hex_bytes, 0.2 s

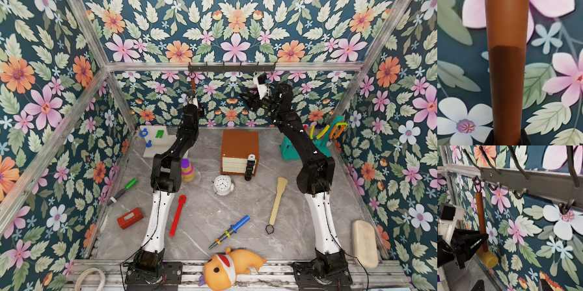R 114 559 764, -78 1 62, 62 0 78, 41. L -126 669 854, 0 -2 100, 100 0 0, 17. Camera 889, 0 77 64, 100 1 0

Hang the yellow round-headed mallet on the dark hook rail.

8087F070E7237FF8118E480380F8007DF802800920
